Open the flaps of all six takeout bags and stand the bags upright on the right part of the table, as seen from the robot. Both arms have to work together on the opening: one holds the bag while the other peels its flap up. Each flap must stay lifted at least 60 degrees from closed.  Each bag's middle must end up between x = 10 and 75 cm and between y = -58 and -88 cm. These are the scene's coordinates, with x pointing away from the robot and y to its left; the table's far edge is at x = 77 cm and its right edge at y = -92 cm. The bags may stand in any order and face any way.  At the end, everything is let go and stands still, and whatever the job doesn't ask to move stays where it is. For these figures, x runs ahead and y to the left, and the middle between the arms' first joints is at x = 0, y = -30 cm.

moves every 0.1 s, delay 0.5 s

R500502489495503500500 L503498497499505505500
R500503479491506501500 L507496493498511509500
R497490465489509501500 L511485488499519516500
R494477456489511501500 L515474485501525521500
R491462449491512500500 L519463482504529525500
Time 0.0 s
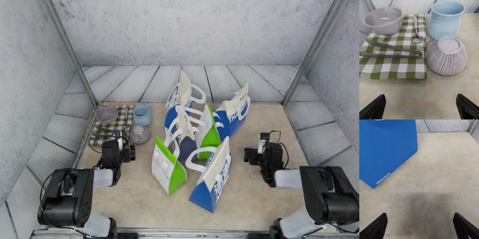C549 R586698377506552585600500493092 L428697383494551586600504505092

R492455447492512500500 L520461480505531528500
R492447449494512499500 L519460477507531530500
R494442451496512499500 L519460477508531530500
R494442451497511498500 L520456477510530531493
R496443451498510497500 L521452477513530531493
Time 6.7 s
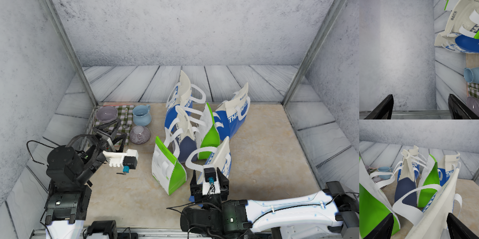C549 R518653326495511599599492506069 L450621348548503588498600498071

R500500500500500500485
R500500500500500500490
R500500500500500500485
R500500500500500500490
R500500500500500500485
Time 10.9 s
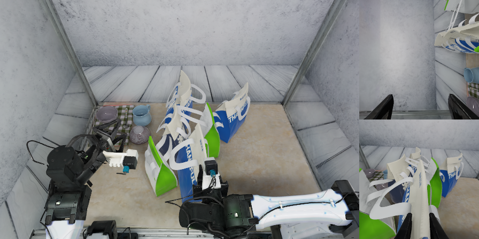C549 R518644326493514599600495507024 L450621348548503588498600498071

R498501500
R498502500
R498502500
R498501500
hold
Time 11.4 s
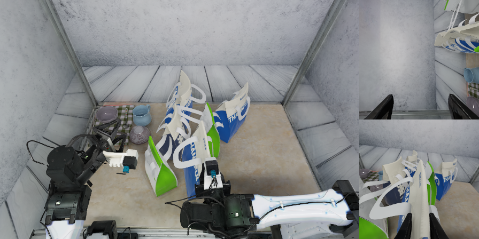C549 R519643326495511599599491505024 L450621348548503588498600498071

hold
hold
hold
hold
R499498498500498502490
R498496496500496504490
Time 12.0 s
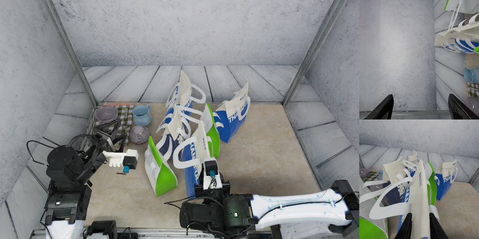C549 R519643326496511599599491505024 L450621348548503588498600498071

R506495490500491501490
R516496485500487497490
R532496476500479492490
R541498470500474487490
R542498472500471490490
R538497477500472493490
R514498485499478497490
R490496488499482500490
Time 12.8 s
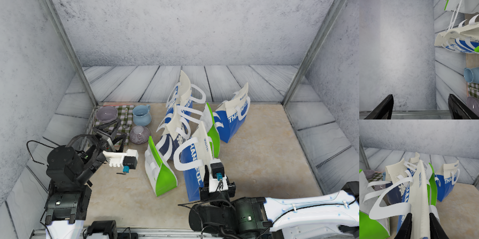C549 R524641322486509599599492515024 L450621348548503588498600498071

R460496500501486500490
R443493510504487502490
R443502520504491502490
R446510522503491502490
R463519515502493503490
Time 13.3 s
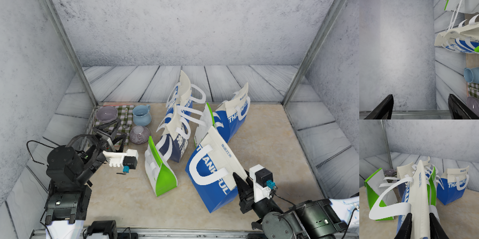C549 R540634315458508590591497542024 L450621348548503588498600498071

R479523508501494503490
R489520500501494504490
R492517499500495504490
R493514498500495503490
R494513498500495502490
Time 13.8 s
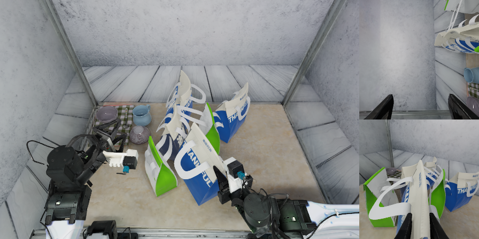C549 R525640325460509591591489541023 L450621348548503588498600498071

R495515497500495500490
R496516497500495497490
R495512497500495497490
R495508497500495499490
R495505497500495500490
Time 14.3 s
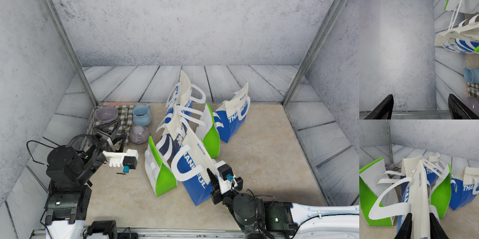C549 R523648326459510591590489542023 L450621348548503588498600498071

R495505497500495500490
R495504497500495500490
R495505497500495500490
R496503498500496500490
R497502498499497501490
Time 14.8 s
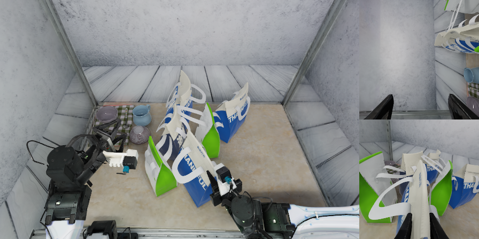C549 R524651326459511591590486542023 L450621348548503588498600498071

R498501499
R498501499
R499501499
R499501499
R499501499
R499502499
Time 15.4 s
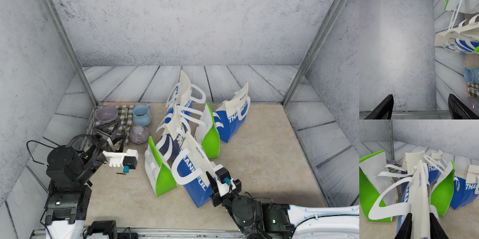C549 R523652326457510590589485544023 L450621348548503588498600498071

hold
hold
hold
hold
R500501500500500499514
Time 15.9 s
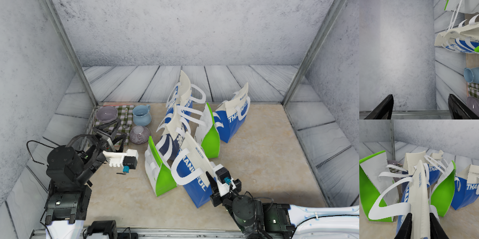C549 R523652326457511589588486545023 L450621348548503588498600498071

R500501500500500498512
R501497500500500498533
R504492502501502497522
R509489500501504497512
R513486498502506497500
R522483492503508498500
R530483486503511497500
R533479476504509500500
R533474470505508502500
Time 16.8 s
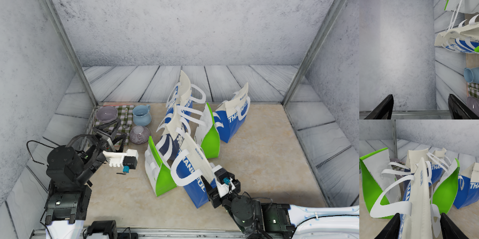C549 R522654325455514588587485547056 L450621348548503588498600498071

R524483477501506504500
R516492488497506506500
R512506500494508506500
R506515502492508506500
R504511503495507504528
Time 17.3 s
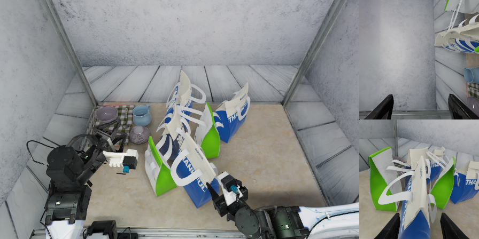C549 R527650314453515587586487549056 L450621348548503588498600498071

R502506503497505502528
R503500503500503501514
R504495503501503501500
R504493504503503499500
R504493504504502499500
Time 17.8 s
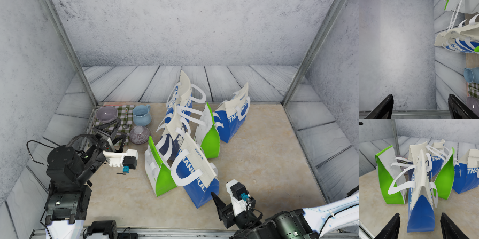C549 R529654310455521587589499546069 L450621348548503588498600498071

R504492504504502498500
R503492504504502498500
R503492503504502498500
R503492503504502498500
R502492502504501499500
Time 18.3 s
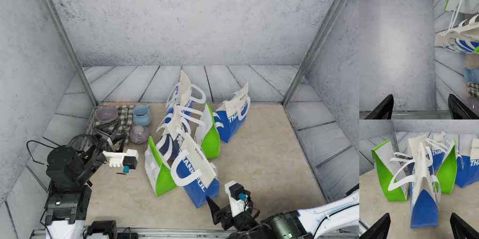C549 R529656310456524587589503545083 L450621348548503588498600498071

R502494502503501499500
R501497501
R500498501
R500499500
hold
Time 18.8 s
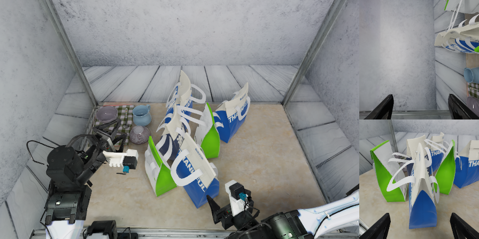C549 R529655311457523587590501544083 L450621348548503588498600498071

hold
hold
hold
R494499500499498502500
R489498500499496503500
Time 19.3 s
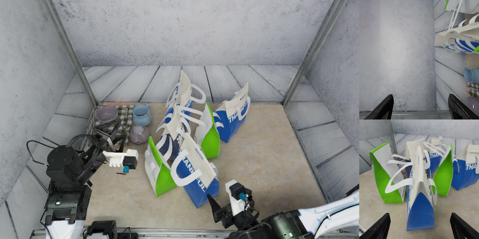C549 R529654311458521588590499543083 L450621348548503588498600498071

R483500505499494504500
R479506508499491504500
R477515518499491502500
R474517524500491502500
R477516523500493501500
R479516518499493500500
R483512510499494500500
R487511506499494501500
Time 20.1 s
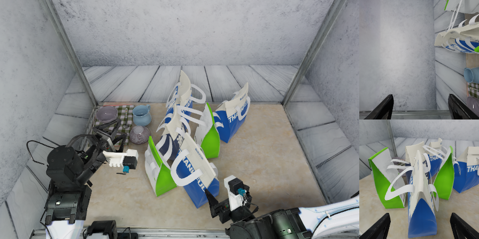C549 R527654316458519588590502543083 L450621348548503588498600498071

R491511503499495500500
R493511501498496500500
R493509499498496500500
R494508497498496500500
R494507497499496501500
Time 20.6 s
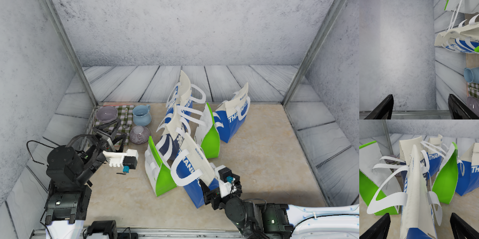C549 R524659326460520589591499541083 L450621348548503588498600498071

R494506497499496501500
R494506497499496501500
R495506497499496500500
R497505498499497500500
R498503499
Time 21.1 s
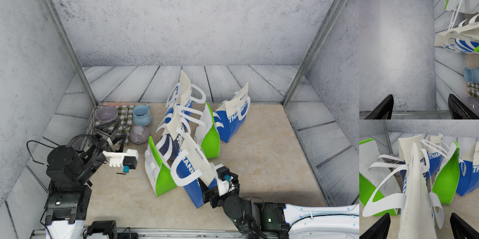C549 R524660327460521589591499541083 L450621348548503588498600498071

hold
hold
hold
hold
hold
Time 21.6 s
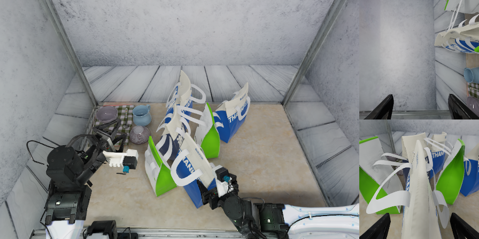C549 R522662326457521588590500544083 L450621348548503588498600498071

R501500500500500500471
R501500500500500500471
R501499500500500500460
R501499500500500500460
R500498500500500500460
R500499500500500500460
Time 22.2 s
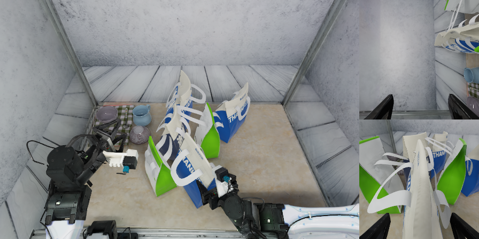C549 R522662326456521587589500545070 L450621348548503588498600498071

R501499500500500500460
hold
hold
hold
hold
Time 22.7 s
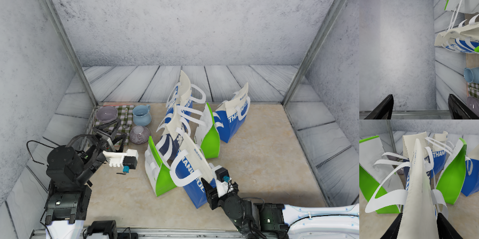C549 R522662326456521587589500545046 L450621348548503588498600498071

R501496500500500498490 L501500499
R503494500499500496490 L501499499
R504485500499501494490 L517496497501508500500
R505477500499501493490 L533492495502517501500
R516469496500501493490 L554489494502527501500
R528466492500501493490 L565486493502532501500
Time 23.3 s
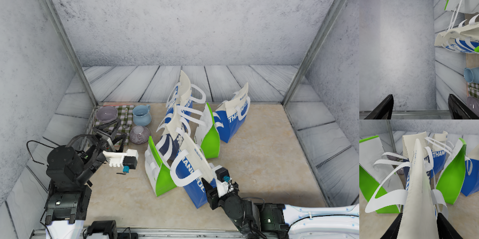C549 R522662326456522587589500545046 L450621348548503588498600498071

R546462483501499495490 L568487490503533501500
R557460476501497497490 L565487488503531501500
R550471479501496501490 L563487486505530501500
R538482488500497503490 L563486484506530501500
R514492496500498505490 L568493479507531501500
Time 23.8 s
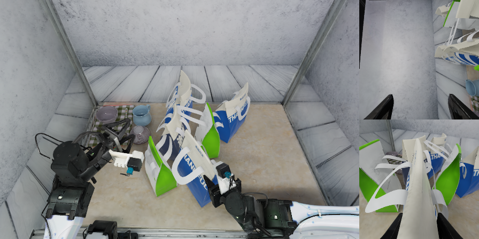C549 R526653325457525587589495545046 L464620347566503575497600498071

R494493497499496508490 L572500475507533500500
R481498506501497509490 L568515473505532501500
R472505515502497508490 L560524472504530500500
R478511519502500504490 L545527475503524500500
R481510515501500502490 L535533477502520501500
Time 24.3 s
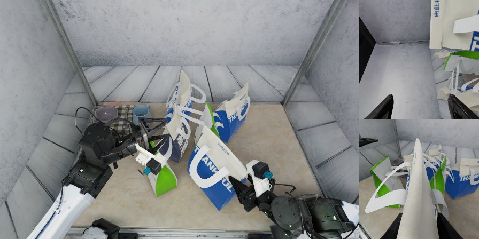C549 R542640318448521583585501553046 L492618343591505542495600499071

R488507506500499500490 L522534483499513502500
R494508502500499498490 L516531487498510503500
R497505501 L508520490499506502500
R498503501 L505512492500505502500
R497501500 L502509493500504501500
